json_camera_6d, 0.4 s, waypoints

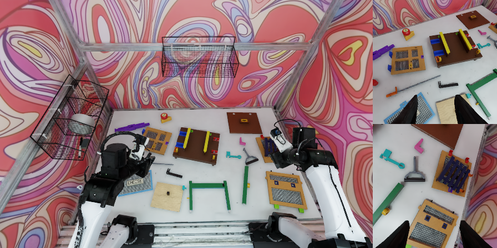R 405 134 778, 8 13 99, 91 -42 -2, 65. L -156 131 718, 36 -19 91, 91 31 -29, 46. Camera 905, -1 -63 -77
{"right": {"position": [0.405, 0.134, 0.778], "rotation": [-0.417, -0.897, 0.151, 0.905, -0.424, -0.021], "gripper": 0.065}, "left": {"position": [-0.156, 0.131, 0.718], "rotation": [0.229, -0.931, -0.286, 0.906, 0.311, -0.289], "gripper": 0.046}}

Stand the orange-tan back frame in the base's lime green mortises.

{"right": {"position": [0.432, 0.181, 0.802], "rotation": [-0.690, -0.653, 0.313, 0.716, -0.679, 0.161], "gripper": 0.065}, "left": {"position": [-0.110, 0.149, 0.708], "rotation": [0.309, -0.852, -0.423, 0.769, 0.486, -0.416], "gripper": 0.045}}
